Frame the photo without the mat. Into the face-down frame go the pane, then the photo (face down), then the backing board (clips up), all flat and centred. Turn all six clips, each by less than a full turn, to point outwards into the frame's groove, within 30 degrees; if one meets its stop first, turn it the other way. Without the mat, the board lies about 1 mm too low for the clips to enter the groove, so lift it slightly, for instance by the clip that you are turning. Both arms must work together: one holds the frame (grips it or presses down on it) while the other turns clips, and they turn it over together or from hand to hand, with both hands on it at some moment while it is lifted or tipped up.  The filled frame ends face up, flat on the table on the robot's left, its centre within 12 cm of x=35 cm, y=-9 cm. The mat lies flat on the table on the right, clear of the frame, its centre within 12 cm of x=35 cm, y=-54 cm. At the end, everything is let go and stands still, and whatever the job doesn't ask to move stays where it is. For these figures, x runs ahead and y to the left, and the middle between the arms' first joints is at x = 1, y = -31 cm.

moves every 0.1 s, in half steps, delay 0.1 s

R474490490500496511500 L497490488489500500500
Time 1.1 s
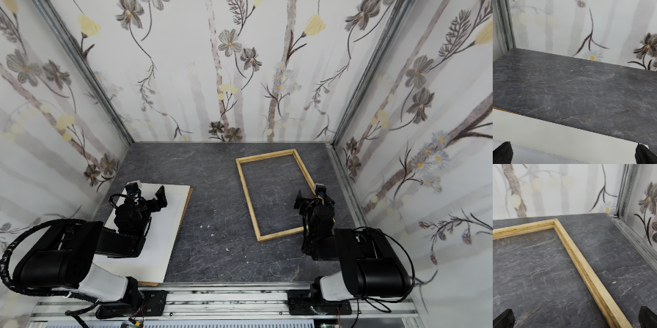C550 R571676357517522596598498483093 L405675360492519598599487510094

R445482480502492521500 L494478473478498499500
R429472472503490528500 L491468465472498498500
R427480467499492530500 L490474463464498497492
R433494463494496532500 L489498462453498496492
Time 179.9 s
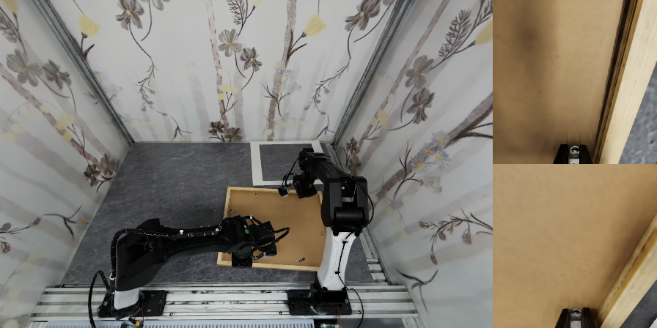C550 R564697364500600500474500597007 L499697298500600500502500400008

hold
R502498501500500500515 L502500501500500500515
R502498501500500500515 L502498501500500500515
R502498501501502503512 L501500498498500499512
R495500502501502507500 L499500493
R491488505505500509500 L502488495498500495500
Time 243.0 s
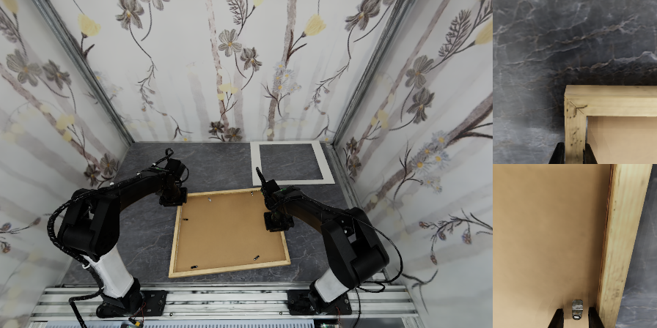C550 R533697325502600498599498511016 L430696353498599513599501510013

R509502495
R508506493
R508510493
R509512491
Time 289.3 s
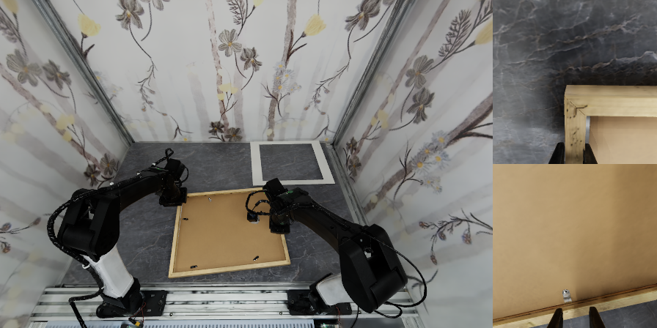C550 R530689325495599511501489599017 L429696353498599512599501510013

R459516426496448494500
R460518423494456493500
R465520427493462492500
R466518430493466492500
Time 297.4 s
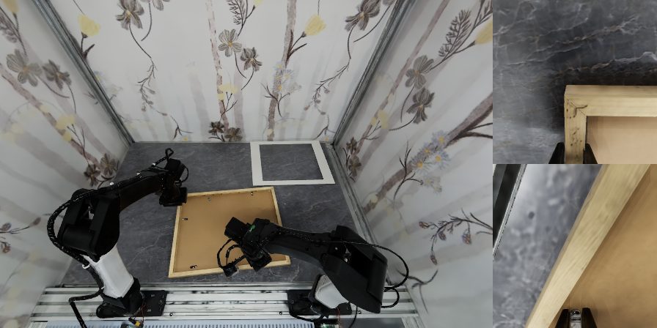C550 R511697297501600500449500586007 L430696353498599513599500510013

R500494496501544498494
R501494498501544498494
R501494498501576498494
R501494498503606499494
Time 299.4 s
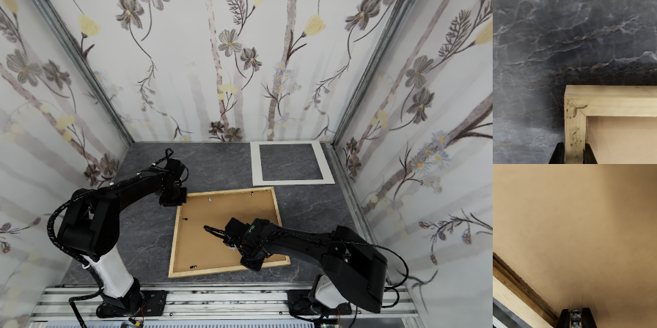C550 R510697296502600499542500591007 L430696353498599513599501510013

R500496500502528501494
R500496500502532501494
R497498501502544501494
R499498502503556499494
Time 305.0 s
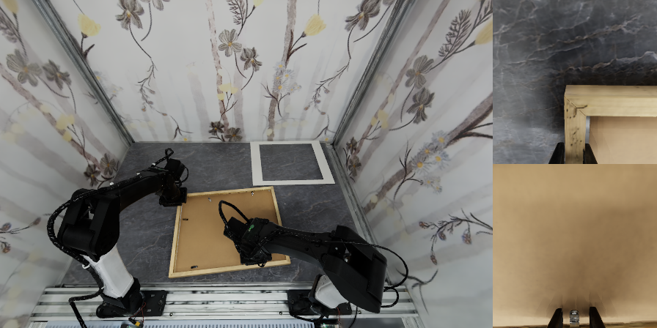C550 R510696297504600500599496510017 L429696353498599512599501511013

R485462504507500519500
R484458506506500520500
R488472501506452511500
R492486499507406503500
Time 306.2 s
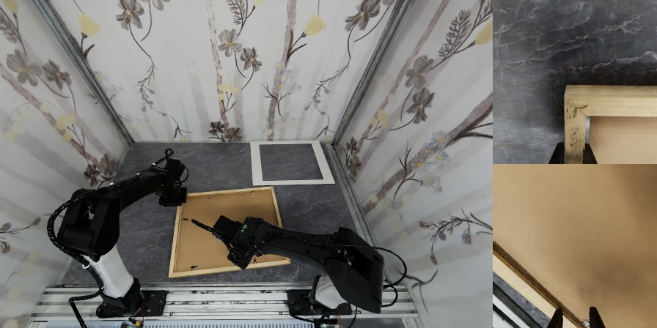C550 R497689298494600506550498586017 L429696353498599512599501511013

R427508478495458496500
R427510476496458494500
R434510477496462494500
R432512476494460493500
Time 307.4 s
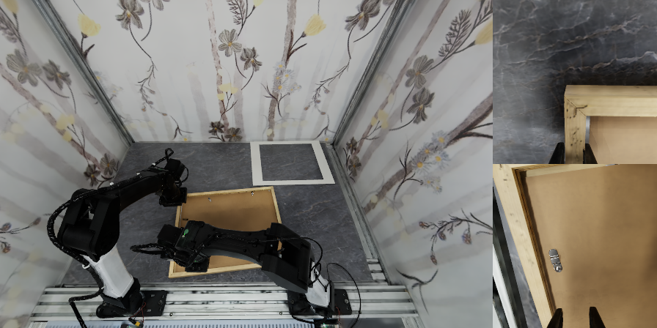C550 R463689294494600505499495600017 L429696353498599512599501511013

R482522481493482490500
R487522481495484491500
R489522480494486493500
R489520480494486493500
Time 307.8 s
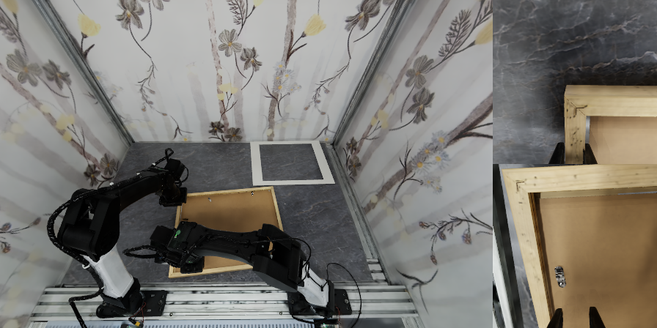C550 R459690294495600504493495600017 L429696353498599512599501511013

R489520480494486493500
R489522482494486493500
R496520480494490493500
R499520482494492493500
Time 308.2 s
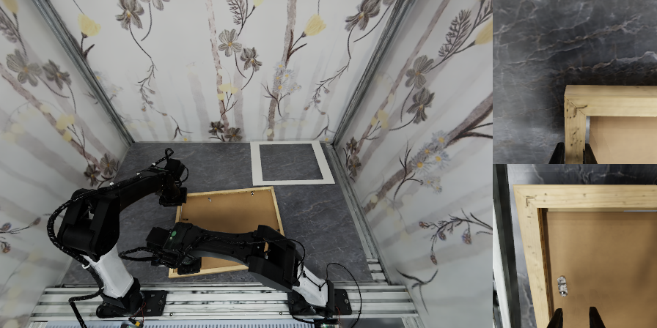C550 R456690293495600504487495599017 L429696353498599512599501511013

R503518484494494493500
R503518484494496495500
R503518484494496495500
R503518484494496495500
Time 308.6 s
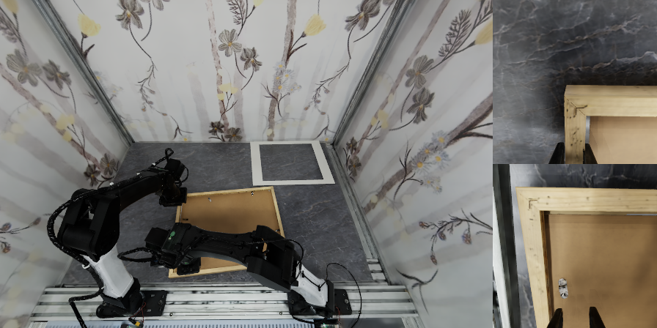C550 R456690293496600504486495599017 L429696353498599512599501511013

R504516486495496496500
R503510488
R501504492
R501502494
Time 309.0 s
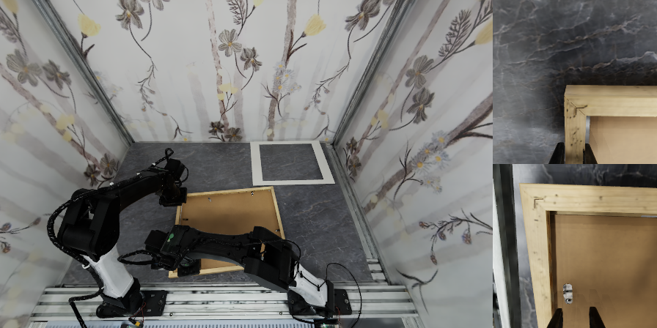C550 R456692292498600503484496599017 L429696353498599512599501511013

R502502496
R502502496
hold
hold
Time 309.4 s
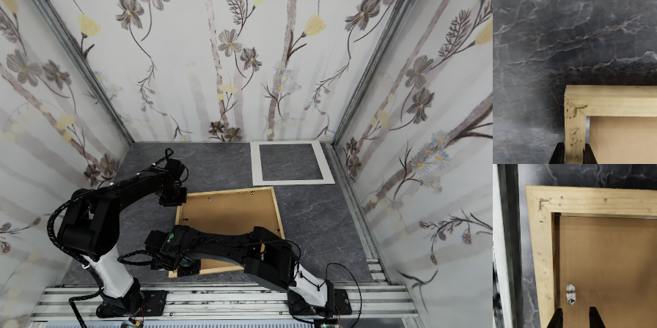C550 R456692292497600502484497599017 L429696353498599512599501511013

hold
hold
R504502506500506500500
R502500510500512500500
R502504510501512498500
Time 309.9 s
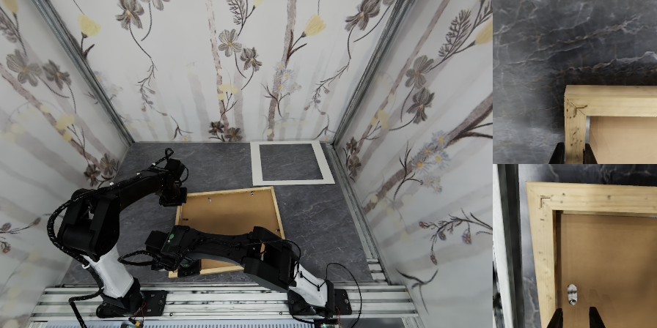C550 R457693291498600502484498599017 L429696353498599512599501511013

R501508507499510497500
R502512505499508497500
R502518505500508496500
R502514505500506496500
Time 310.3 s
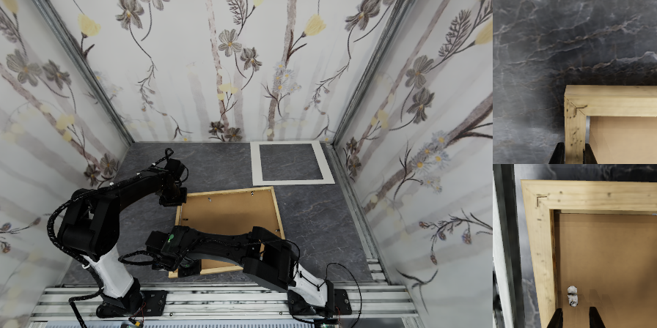C550 R457694291499600502486498599017 L429696353498599512599501511013

R501510507499506497500
R500504504501506498500
R500500500
R499500497
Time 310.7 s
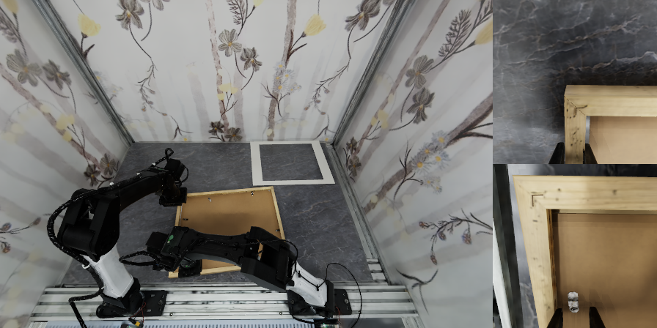C550 R457695291500600501486499599017 L429696353498599512599501511013

R502500496500506500500
R503506497
R503510497499504497500
R503512499499504497500
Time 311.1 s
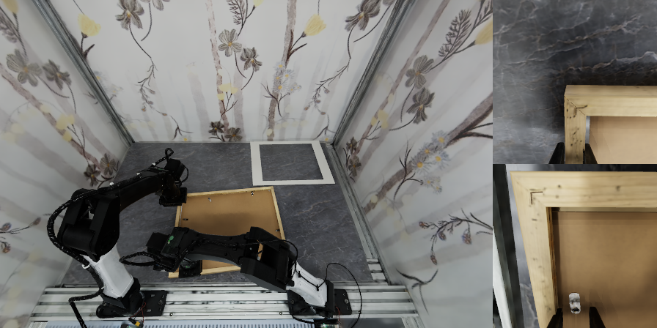C550 R458696291501600501487499599017 L429696353498599512599501511013

R503514499500504496500
R503514499500504496500
R503512499500504496500
R501508498
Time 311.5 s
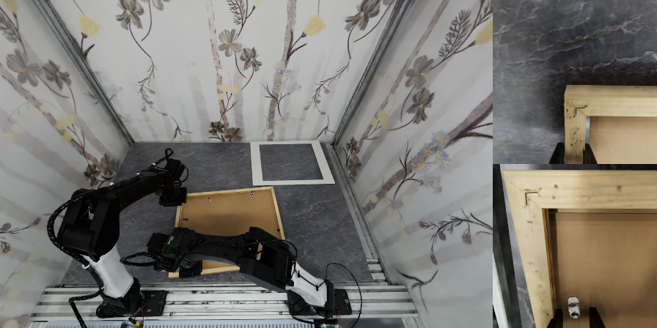C550 R458697291501600502487499599017 L429696353498599512599501511013

R501508498
R499508497
R499508497
R499508497
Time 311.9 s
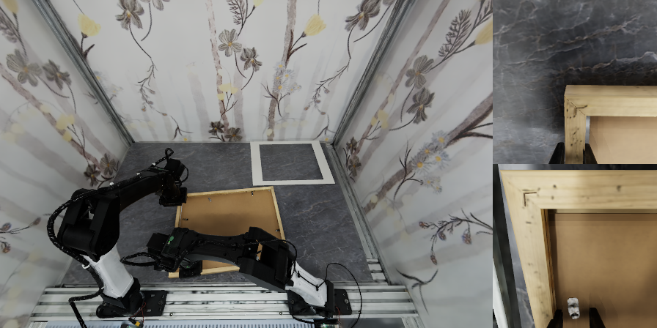C550 R458697291501600502488499599017 L429696353498599513599501511013

R499506497
R499506497
R500504496
R500504496
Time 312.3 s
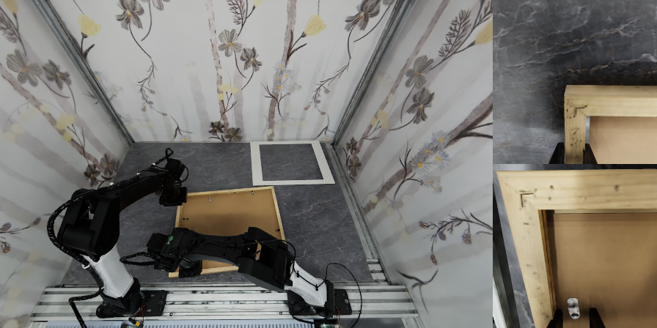C550 R457697291502600502489498599017 L430696354498599513599500510013

R502504496
R500504496
R502504496
R502502496
R502498496
R502498496498500499493
R501498498498500499493
R501500498498500499493
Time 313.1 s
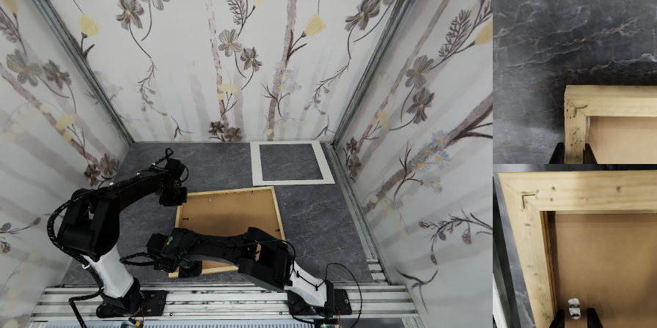C550 R457697291502600502489498599012 L430696354498599513599500510013

hold
hold
hold
hold
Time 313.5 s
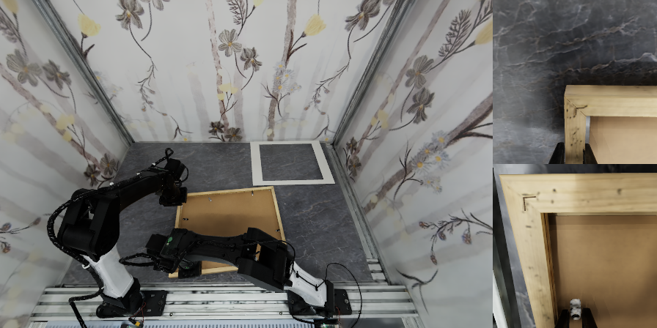C550 R457697291502600502489498599008 L430696353498599513599500510013

hold
R502498501498500499493
R502498501498500499493
R502498501497500501494
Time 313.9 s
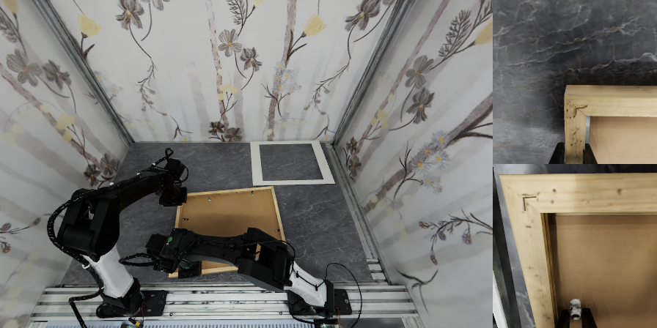C550 R457697291502600502489498599007 L430696353498599513599500510013

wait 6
R503492499
R503484499
R503484499
R503484499
R502488501
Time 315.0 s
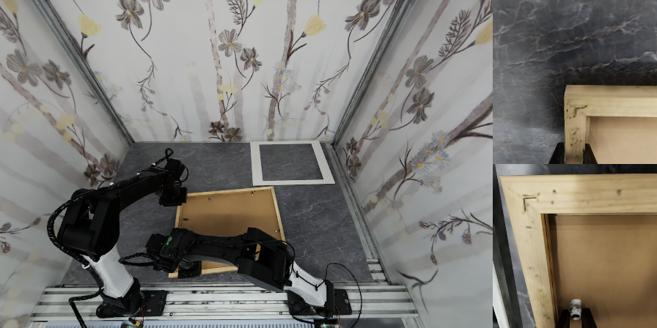C550 R457697291502600501489499599007 L429696353498599512599501510013

R502490501
R502492501500486500494
R503494499500472500494
R504496502500460500494
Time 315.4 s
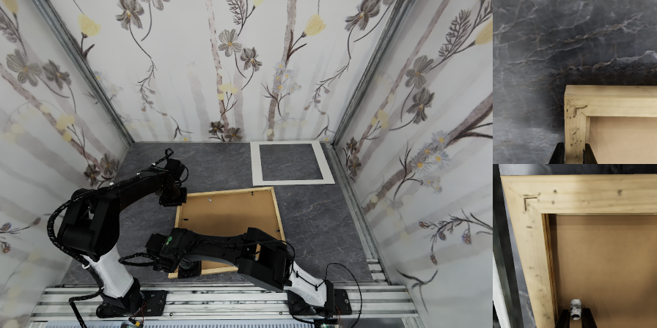C550 R457697291502600501487499599007 L429696353498599512599501510013

R504496502500454500494
R504496502500436500494
R504496502500420500494
R504496502500432500494
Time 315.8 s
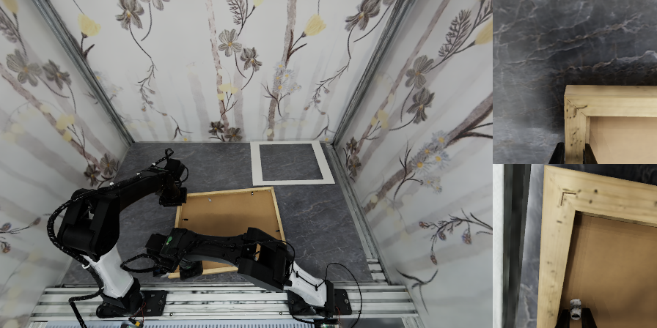C550 R457697291502600501468500595007 L429696353498599512599501510013

R504496502500452500494
R504496502500470500494
R504496502500482500494
R504496502500488500494
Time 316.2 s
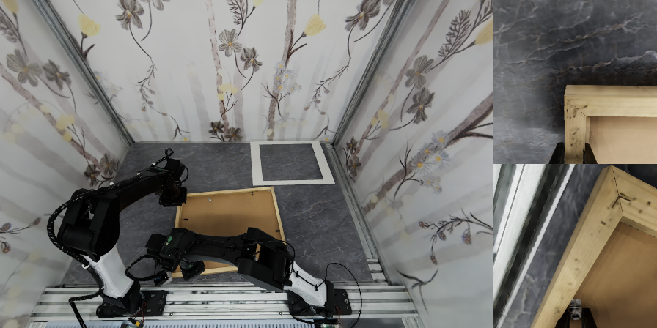C550 R457697291502600501450500586007 L429696353498599512599501510013

R504496502500490500494
R504496502500492500494
R504496502
R504498502
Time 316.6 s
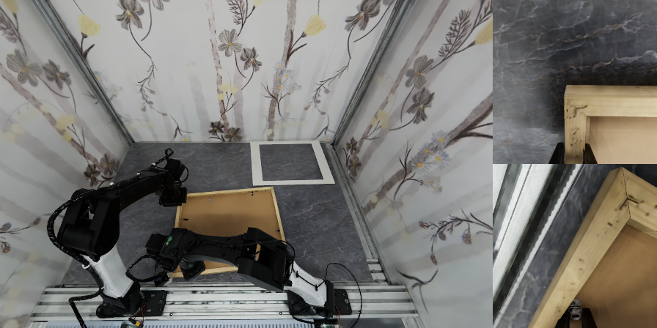C550 R457697291502600501446500584007 L429696353498599512599501510013

R504496502
R504496500
R503498499
R504494502
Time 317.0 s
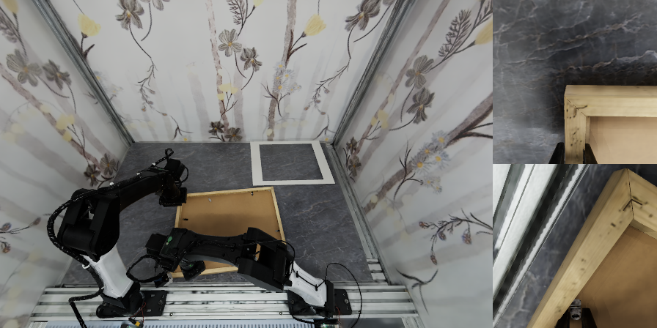C550 R457697291502600501445500583007 L429696353498599512599501510013

R502492505
R503492503
R503492503
R503494503
R503494503
R503494503
R503494503
R503494503
R501494503
R503494503
R501496503
R501496503
R501496503
R502496501
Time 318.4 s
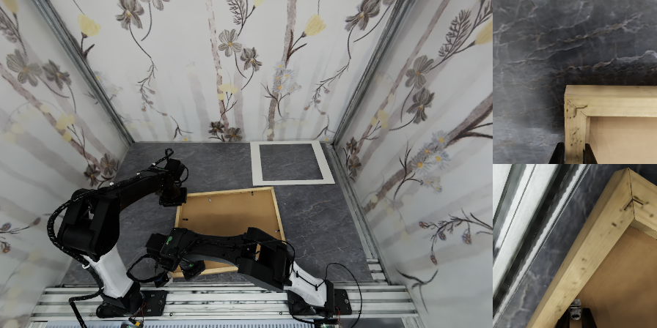C550 R457697291502600501444500583007 L429696353498599512599501510013

R501496503
R501496503
R502496501
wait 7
R501498503502480501494
R501498503502458501494
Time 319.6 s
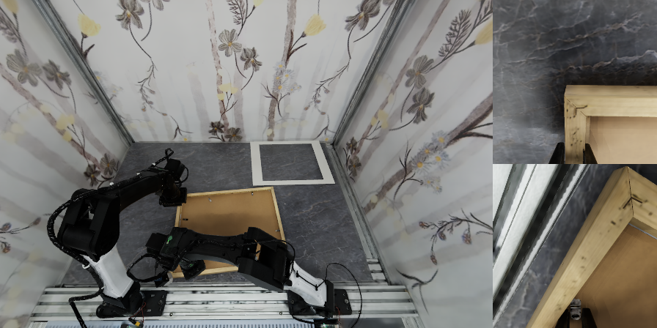C550 R457697291502600500445501583007 L429696353498599512599501510013

R499498502502440501494
R499500502502426501494
R500500500500500500494
R500500500500500500494
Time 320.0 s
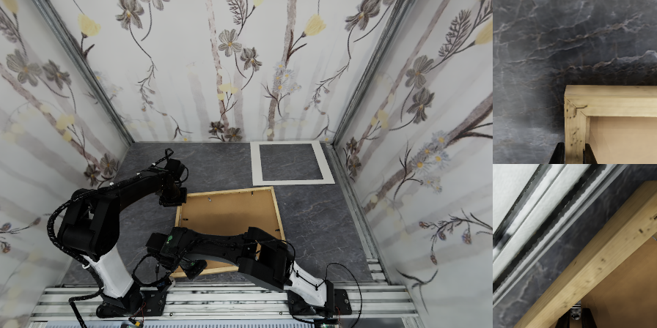C550 R458697291502600500430501571007 L429696353498599512599501511013

R500500500500506500494
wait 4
R500500500500492500494
R500500500500484500494
R500500500500474500494
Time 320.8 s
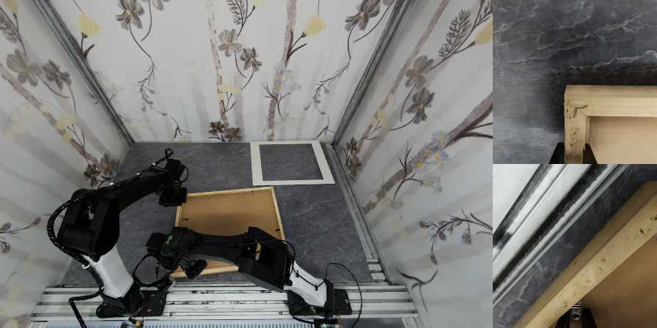C550 R458697291502600500431501572007 L429696353498599512599501511013

R500500500500468500494
R500500500500456500494
R500500500499444502494
R500500500499436502494
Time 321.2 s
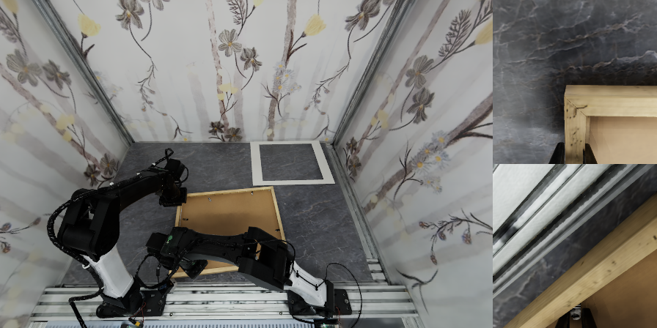C550 R458697291502600500422501563007 L429696353498599512599501511013

R500500500499430502494
R498500499499428502494
R498500499499426502494
R498500499499426502494
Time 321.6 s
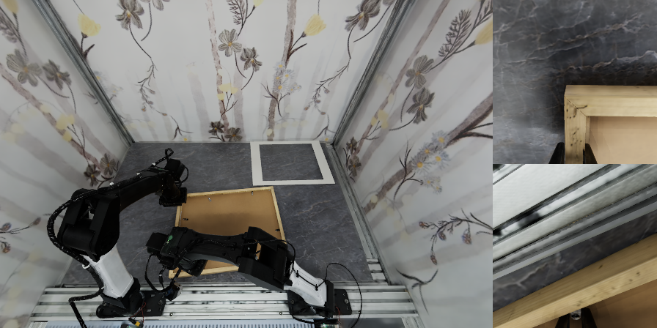C550 R458697291502600500408502539007 L429696353498599512599501511013

R498500499499426502494
R498500499499426502494
R498500499499428502494
R498500499499448502494
